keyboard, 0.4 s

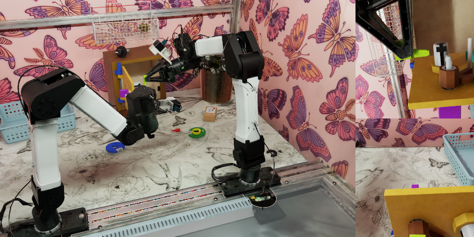R -109 457 1063, -92 26 -29, -30 2 95, 9. L -122 471 960, -20 -3 98, -14 99 0, 47. Camera 715, 0 51 86, 100 0 0

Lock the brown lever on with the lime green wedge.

R> a8 f8 s2 x9
